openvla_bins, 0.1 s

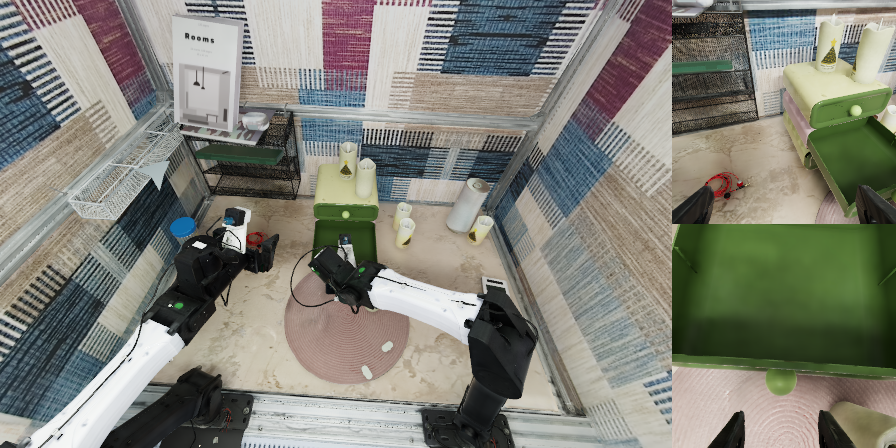R 25 139 784, -1 -1 100, 100 -2 1, 47. L -186 23 675, 33 -55 77, 94 28 -21, 86. Camera 817, 1 -66 -75

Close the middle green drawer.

126 119 136 134 127 129 128 128 128 130 127 128 128 237
